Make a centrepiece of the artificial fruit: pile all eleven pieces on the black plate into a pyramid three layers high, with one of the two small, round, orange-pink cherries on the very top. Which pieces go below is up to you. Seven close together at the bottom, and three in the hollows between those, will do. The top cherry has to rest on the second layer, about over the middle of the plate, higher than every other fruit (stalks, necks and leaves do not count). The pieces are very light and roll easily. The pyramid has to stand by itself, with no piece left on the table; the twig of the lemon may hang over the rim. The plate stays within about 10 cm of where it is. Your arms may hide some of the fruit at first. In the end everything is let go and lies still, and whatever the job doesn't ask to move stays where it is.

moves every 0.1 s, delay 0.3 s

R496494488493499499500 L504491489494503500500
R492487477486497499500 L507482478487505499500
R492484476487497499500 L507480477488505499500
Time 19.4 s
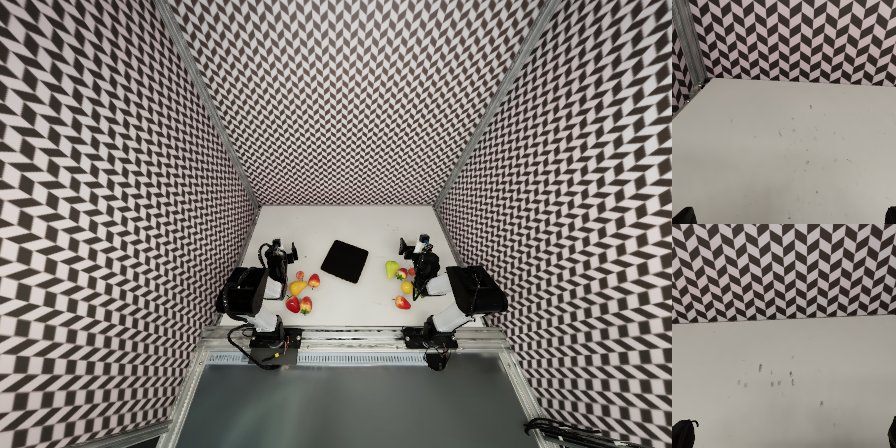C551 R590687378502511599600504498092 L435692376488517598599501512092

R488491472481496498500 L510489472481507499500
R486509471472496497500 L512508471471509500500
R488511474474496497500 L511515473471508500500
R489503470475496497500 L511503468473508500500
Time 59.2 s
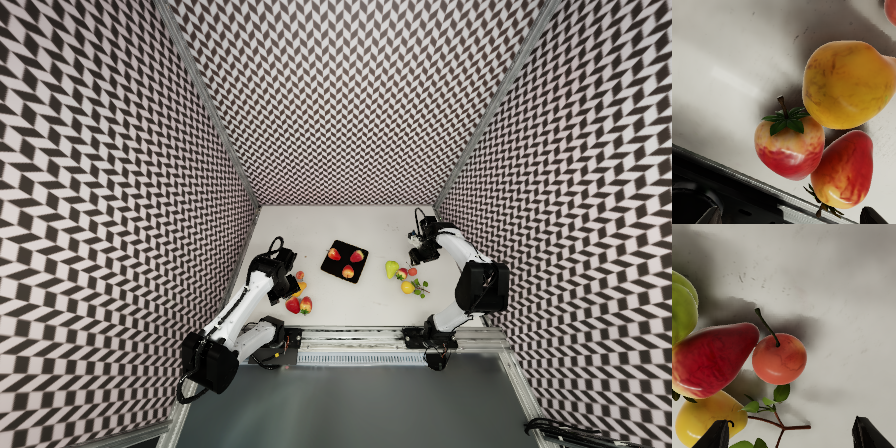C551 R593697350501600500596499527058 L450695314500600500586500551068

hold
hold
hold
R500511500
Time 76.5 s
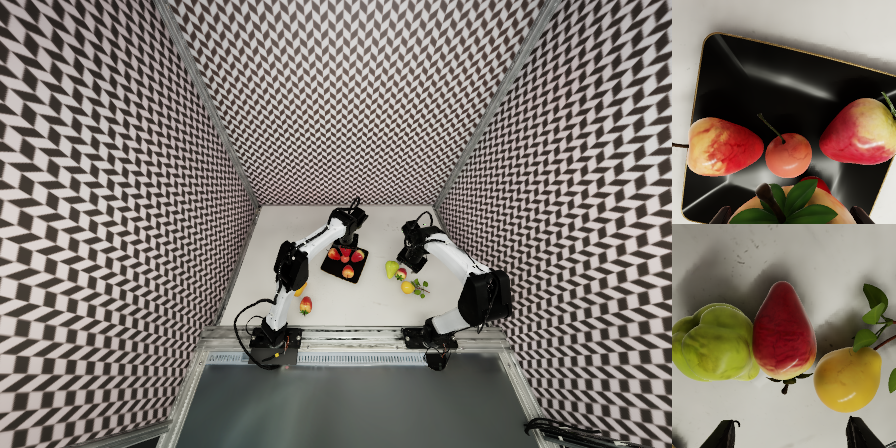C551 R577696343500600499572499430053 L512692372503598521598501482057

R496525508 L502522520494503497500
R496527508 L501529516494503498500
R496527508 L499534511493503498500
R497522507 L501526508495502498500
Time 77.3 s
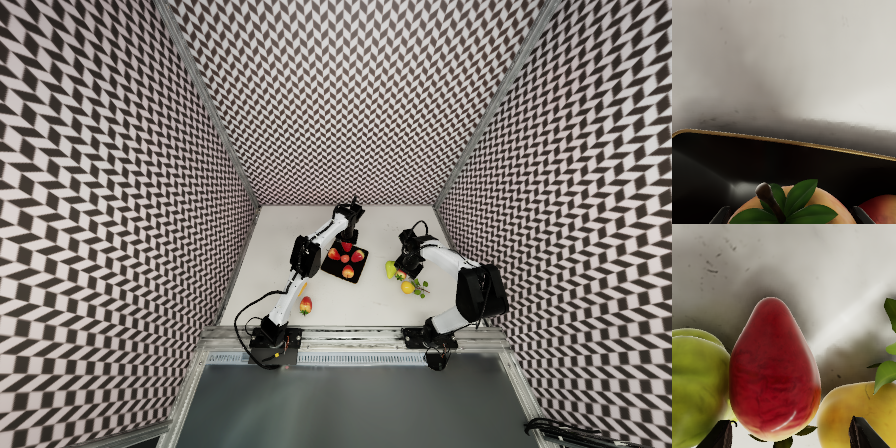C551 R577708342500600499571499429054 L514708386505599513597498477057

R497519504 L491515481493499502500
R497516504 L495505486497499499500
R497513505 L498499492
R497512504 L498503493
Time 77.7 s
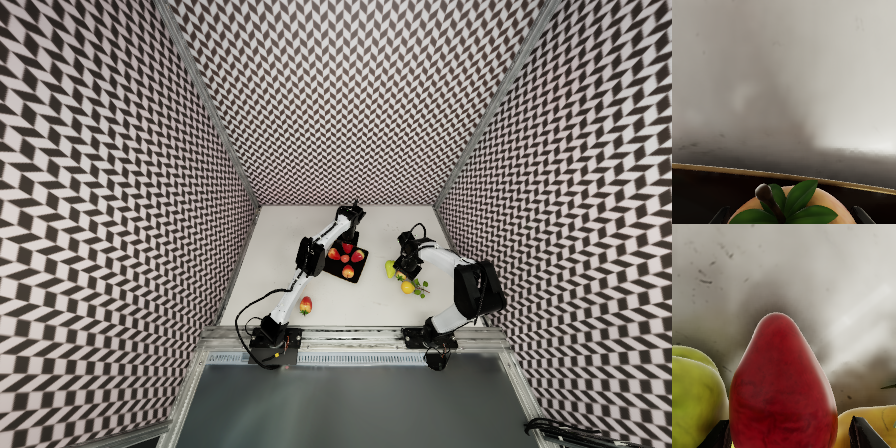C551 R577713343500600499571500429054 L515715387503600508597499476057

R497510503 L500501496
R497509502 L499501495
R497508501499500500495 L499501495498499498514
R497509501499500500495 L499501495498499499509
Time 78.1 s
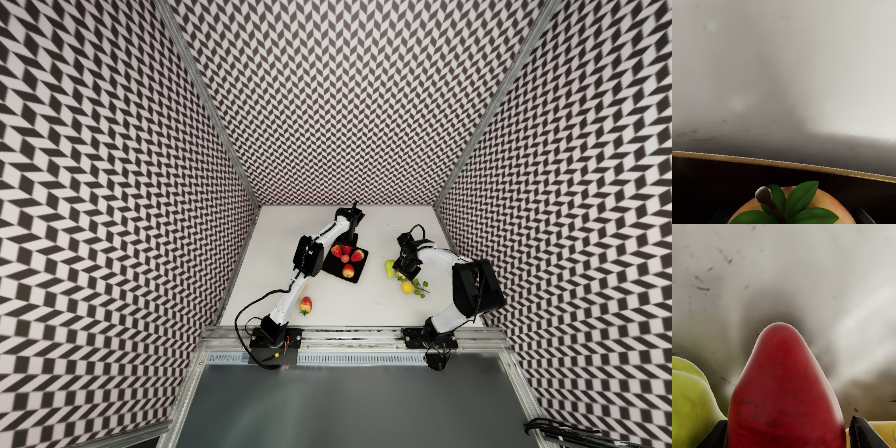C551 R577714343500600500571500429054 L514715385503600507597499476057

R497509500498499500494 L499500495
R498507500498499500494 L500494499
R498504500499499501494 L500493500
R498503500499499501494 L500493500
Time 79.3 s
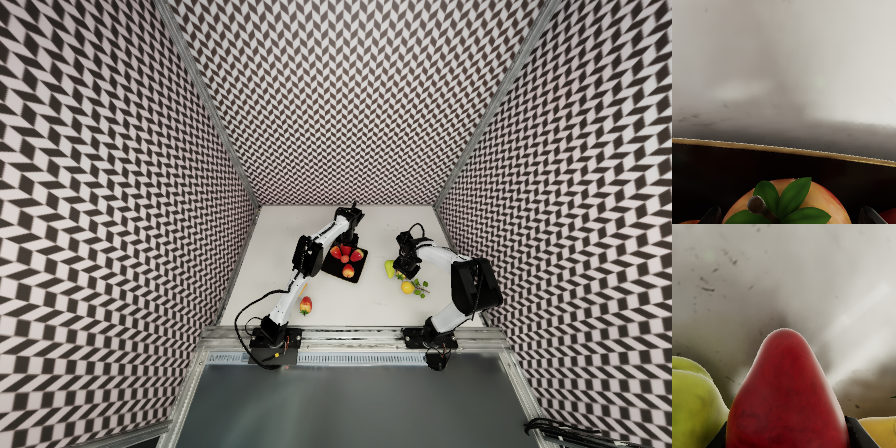C551 R577712345500600499571499429047 L513712384503600506597498477066

R491473497501481503500 L484487474501495499500
R489473500503481503500 L480501466498495501500
R491476501503484503500 L489504479499496501500
R490478502504485504500 L492501481501496500500
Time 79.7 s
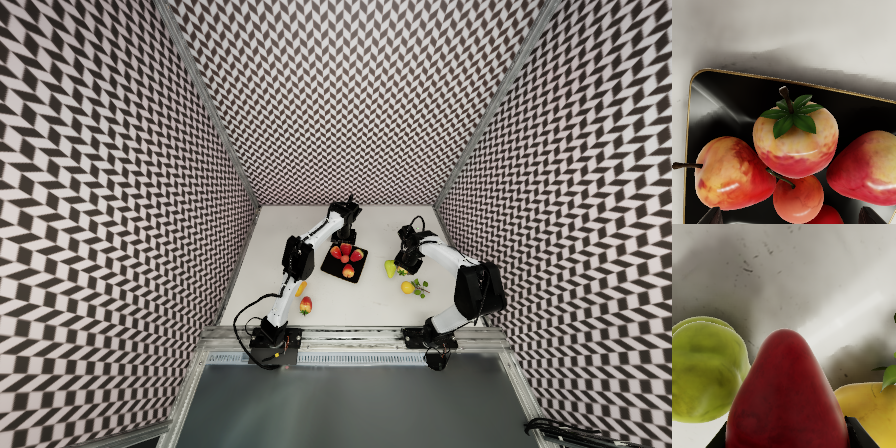C551 R576704345499600498579499438047 L509698377506599509598496481066

R488479503504484504500 L491500479501497499500
R484479504505482504500 L484500469500496500500
R486480504505485504500 L489498478500497500500
R486481504504485504500 L490497479501497499500
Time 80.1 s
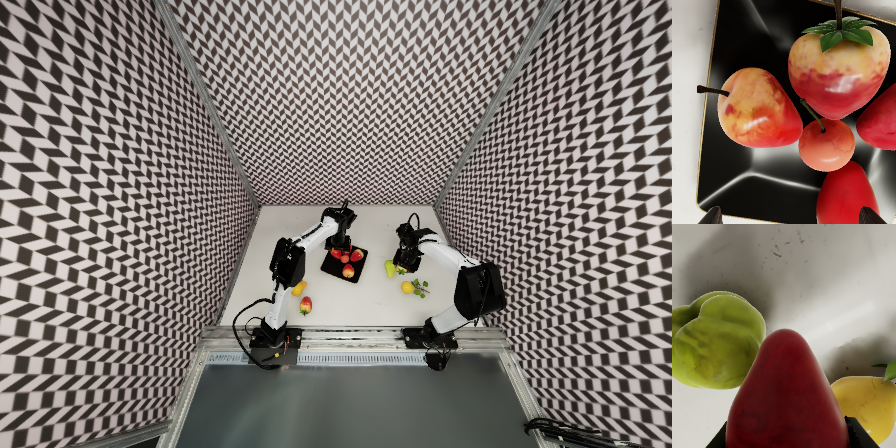C551 R574701345499600498587500450047 L502698367504600506599497486066

R485482505504484504500 L489500477500497500500
R482481506504482504500 L483503468498496501500
R484484505503485504500 L489501476499497501500
R485486504502485504500 L489500477500497500500
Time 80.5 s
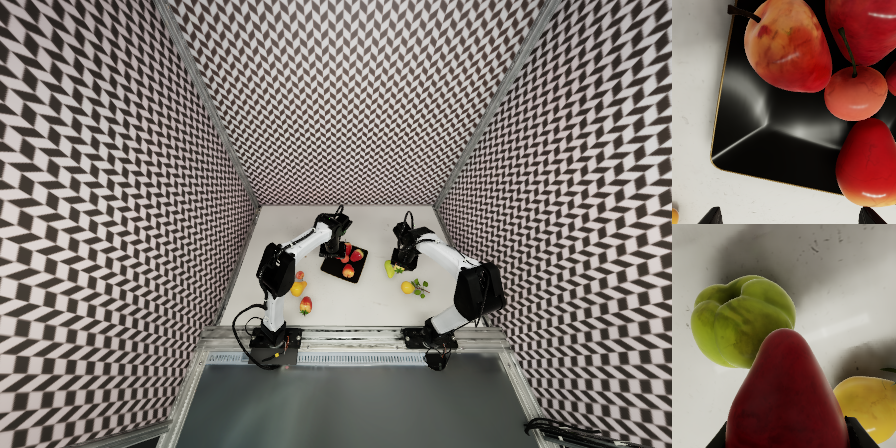C551 R570699346498600500593502463047 L496696357503600505599497490066

R485488504502485503500 L487502474500497500500
R482488505502483503500 L481503466499496501500
R484488504502486504500 L487502476499497501500
R484487505503485504500 L488501477500497500500
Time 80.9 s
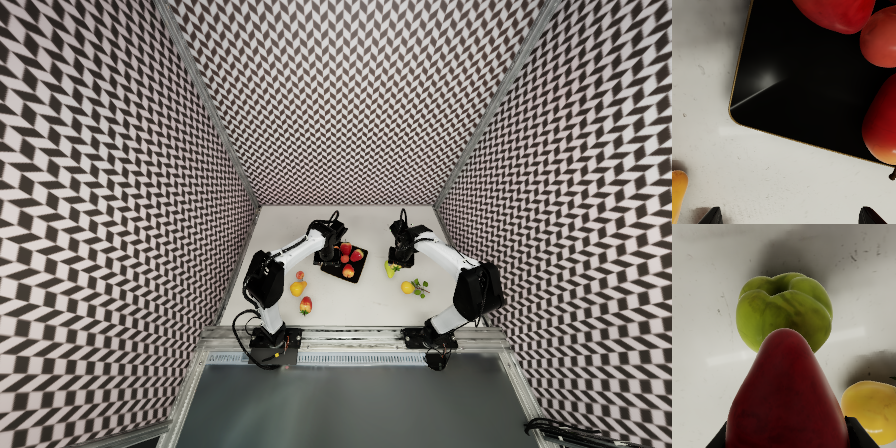C551 R566696347496600502597504477047 L490696347502600503600498494066

R484487505503484504500 L486503474499496501500
R481486506503482504500 L480505465498496502500
R484487505502485504500 L486502474499497501500
R484487505502485504500 L485502473498497501500
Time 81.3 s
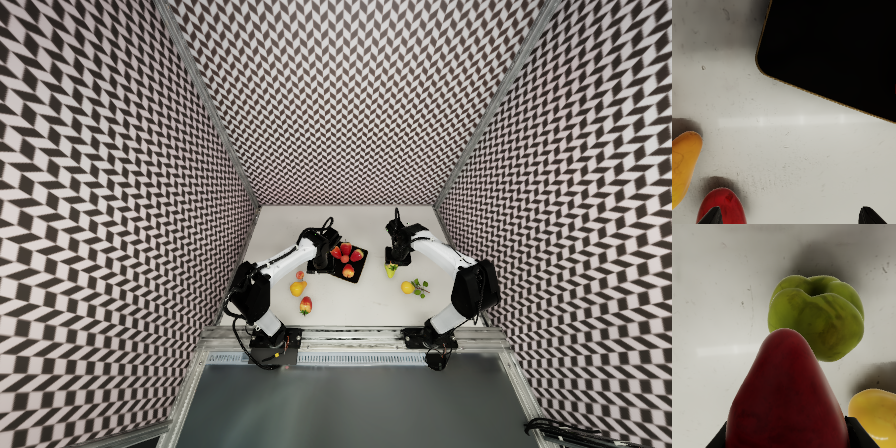C551 R562696348495600503599505490047 L484695338502600503600498497066

R484487504502484504500 L482504470498496502500
R481486505503482504500 L478505463497496503500
R484487504502485504500 L482503471497497503500
R484488504502485504500 L482502472497496503500
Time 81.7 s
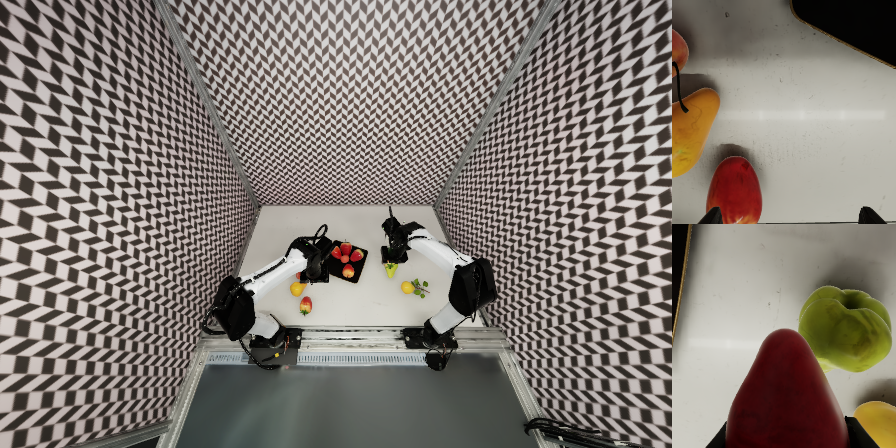C551 R558694350493600504600506503047 L478694328503600503600497501066

R483488504503484504500 L480504469497496503500
R480488505503482504500 L476504461496496504500
R483488504503485504500 L480503469496497504500
R480487506504482504500 L488502483496497504500
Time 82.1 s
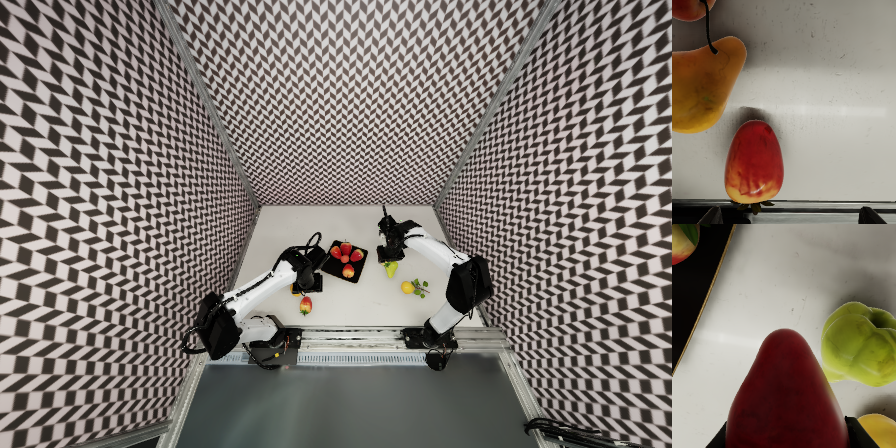C551 R554693351492600504598507517047 L472694319503600503600497505066

R477487506504479504500 L494504493496498504500
R472486508506474504500 L498505497497499504500
R470487509506472504500 L498505498497500504500
R470487509506472504500 L498505498497501504500
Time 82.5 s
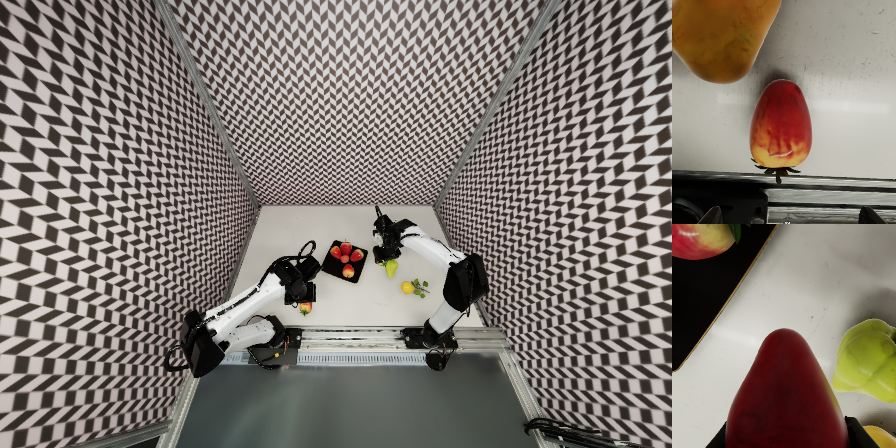C551 R550693352491600504595507532047 L467694311503600503600497508066

R470487510507471505500 L498505498497501504500
R471487509506473505500 L498504498498501503500
R474488508506475505500 L499503499
R476488508506478505500
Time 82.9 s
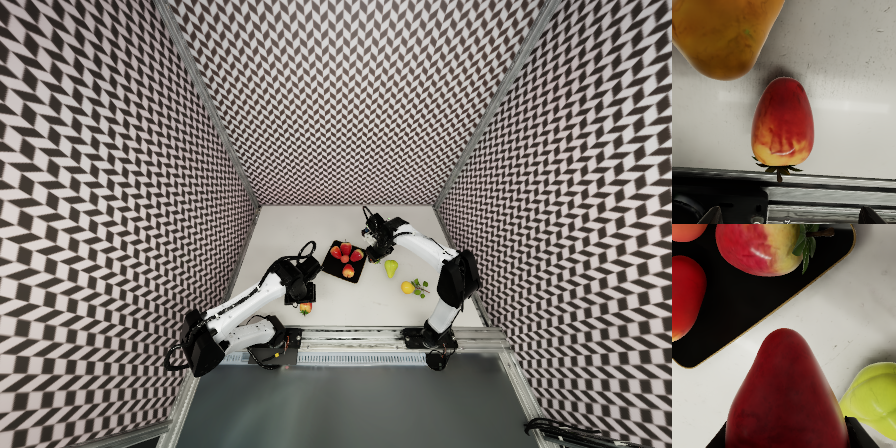C551 R543692354490599506586506552047 L467694310503600502600497509066

R482489506504484505500
R484488505504487505500
R484488506504488505500
R483488505504488505500
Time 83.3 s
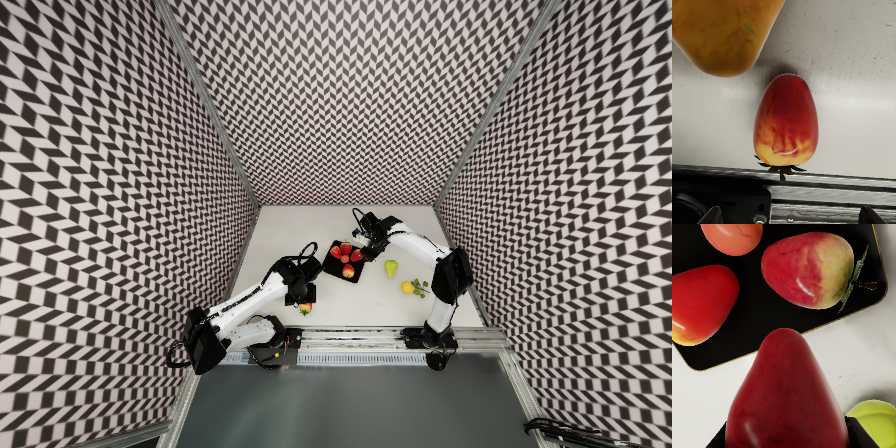C551 R536691356488599507570504571047 L467695310500600500600500508066

R482488506504487505500
R483488506504487505500
R484488506503489505500
R487489504502492505500
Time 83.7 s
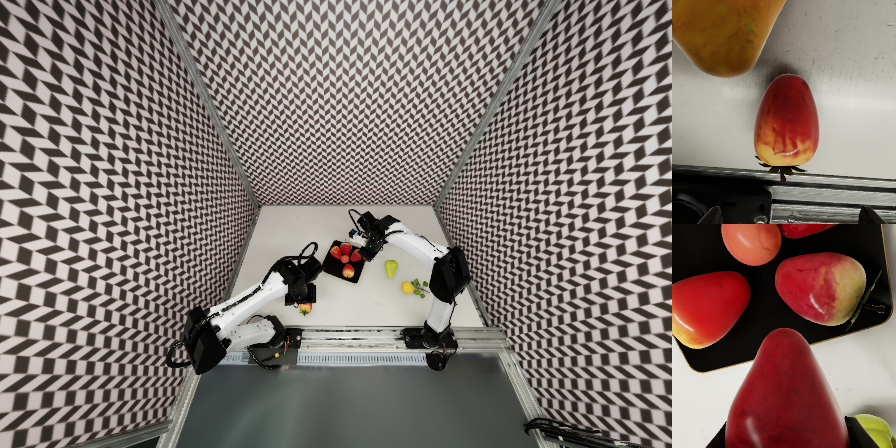C551 R533691357487599507563503578047 L467695310500600500600500508066

R489489503502494505500
R492489501501496505500
R492489501501496505500
R492489501501497505500
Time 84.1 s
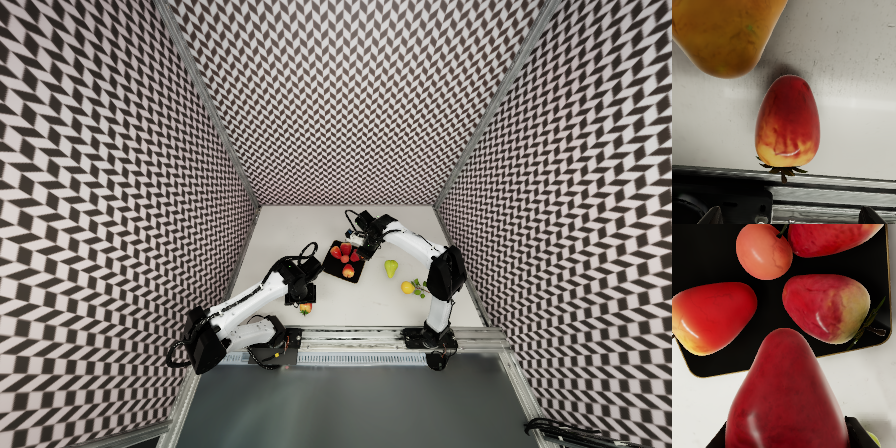C551 R531691358486599508557502582047 L466695310500600500600500508066

R492489501501497505500
R494490501501498504500
R496493500501498503500
R499496500
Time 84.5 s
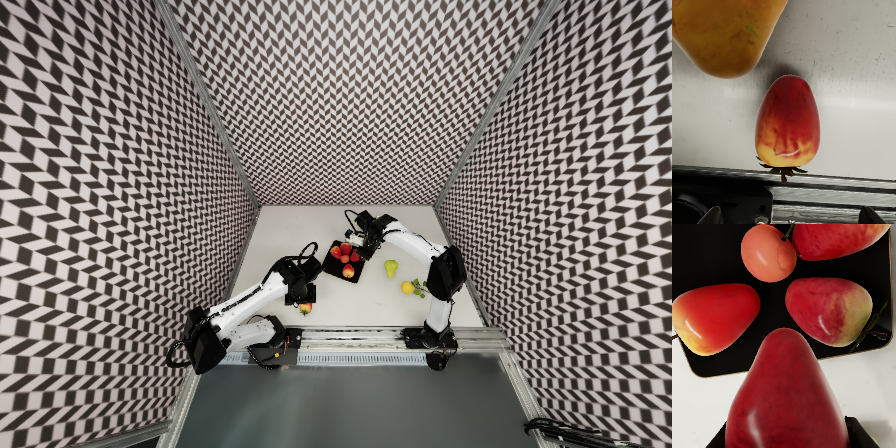C551 R530690358484598508555502583047 L466695310500600500600500508066

R500497500
R500497500
R501497500
R501497500
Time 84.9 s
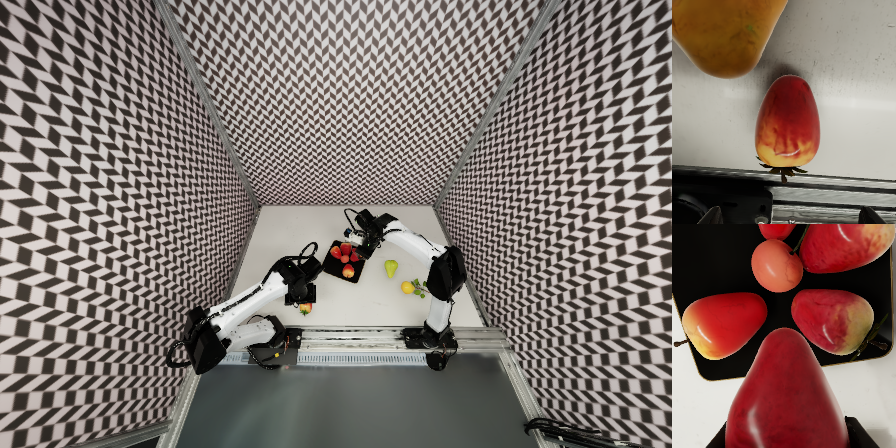C551 R529689358481598508553503585047 L466695310500600500600500508066

R501497500
R501497500
R501497500
R501497500
R501498500
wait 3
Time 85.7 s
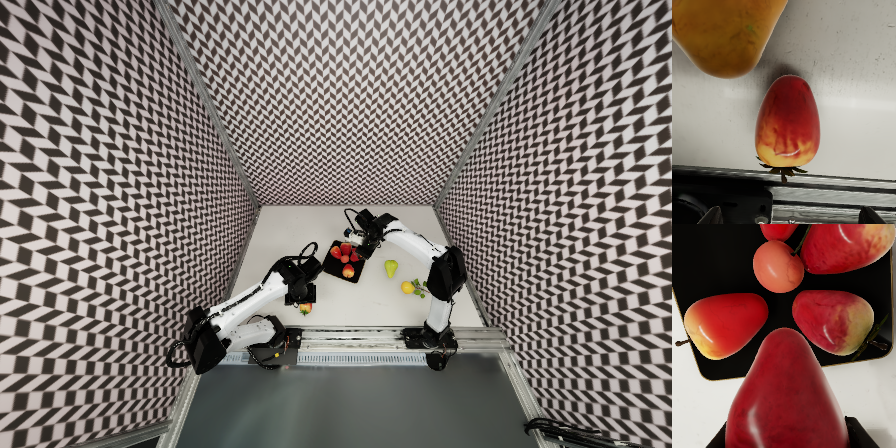C551 R529689358481598508553503585047 L466695310500600500600500508066

R501502500
R501502500
R497502501500498499500
R494501502501495499500
R492501503502492499500
R489501504502490500500
R488502505502490500500
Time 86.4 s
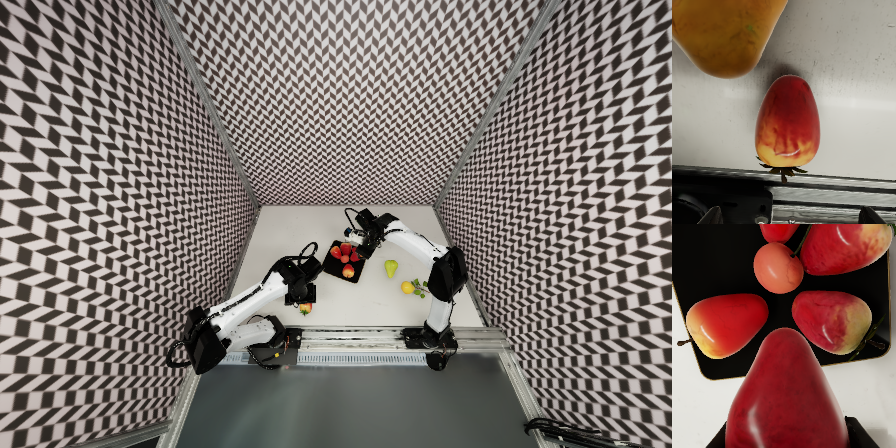C551 R529688358481598509553503585047 L466695310500600500600500508066

R488504505501491499500
R490506504500493499500
R492509502499495499500
R495510501498497498500
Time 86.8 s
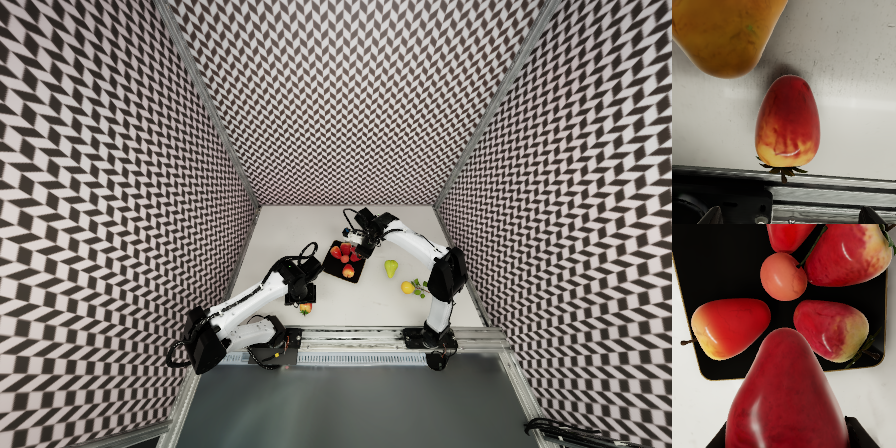C551 R527686359479597510547501588047 L466695310500600500600500508066

R495510501498498498500
R495510501498498498500
R495510501498498498500
R497509501498498498500
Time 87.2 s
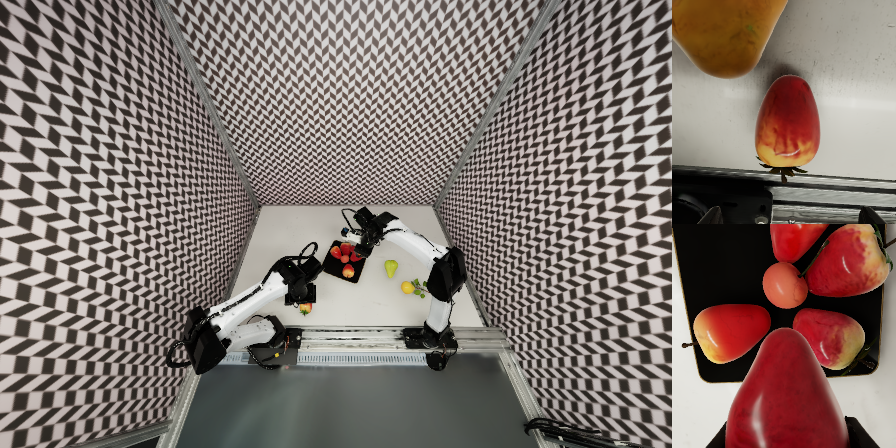C551 R526685359478597511544499590047 L466695310500600500600500508066

R499505500
hold
hold
hold
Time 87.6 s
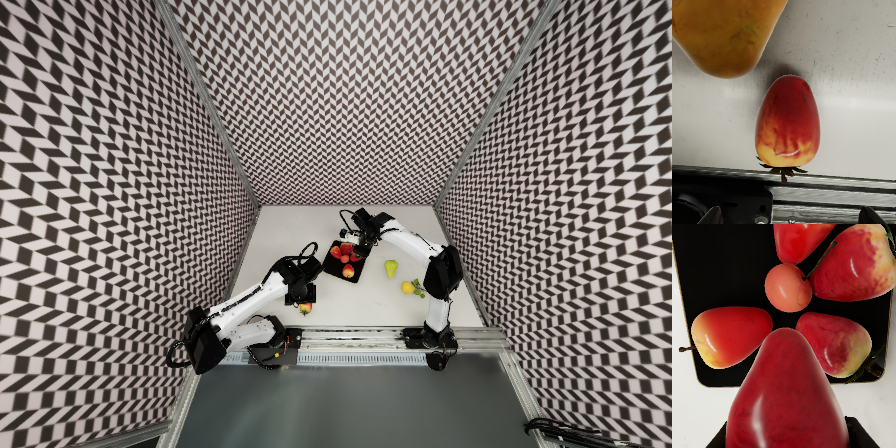C551 R525688359480597509542500591047 L466695310500600500600500508066

hold
hold
hold
hold
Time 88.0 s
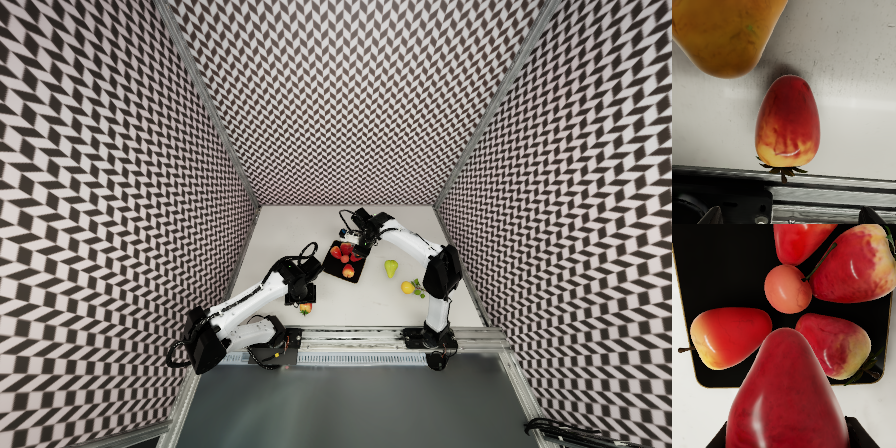C551 R525688360480598509542500591047 L466695310500600500600500508066

hold
R503515497497504495500 L500508499500501500500
R505529494495507490500 L500517497500503500500
R506534493494508489500 L500519497
R510542491492511486500 L501520499501504499500
R514546489491513483500 L504521501502505498500
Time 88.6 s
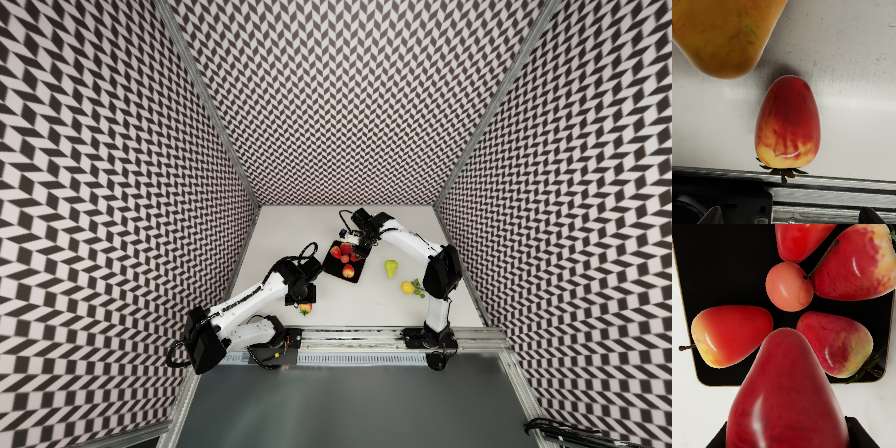C551 R525689359481598508542500591047 L466696309499600500600501508066

R515541490492512484500 L504518501502505498500
R513537492494509488500 L504523502502503498500
R511531494497507493500 L505528504502502498500
R508525497499505496500 L504529504
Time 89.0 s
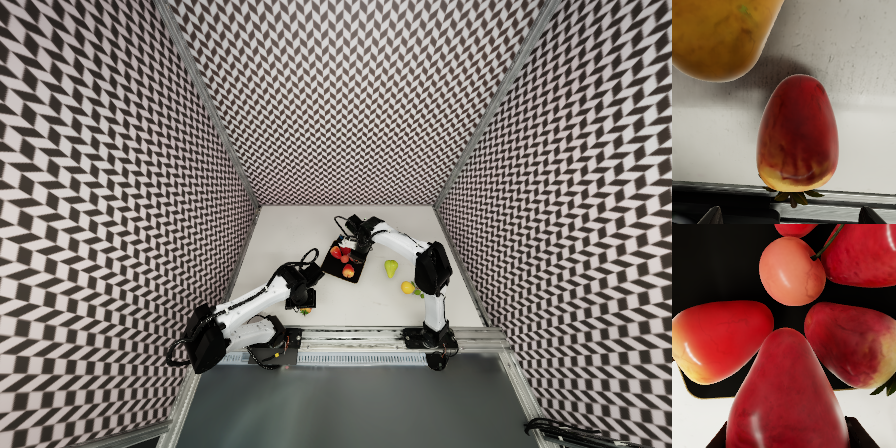C551 R525699358493600503548501588047 L465704307498600498600502505066

R504523500500504497500 L505524505502501498500
R500518503500503498500 L507515507503501496500
R500517502500503498500 L507510507503501496500
R501514500500502498500 L505506505502501497500
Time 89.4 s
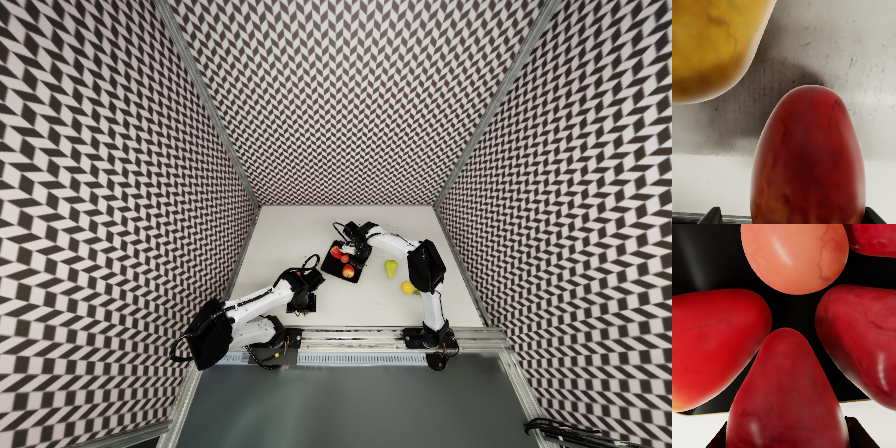C551 R527707355499600498552502585047 L465713306497600497600503504066

R502511500 L504504504
R503509499 L502502503
R504509498499502497500 L501501502
R505509498499502497514 L501501501500501500495
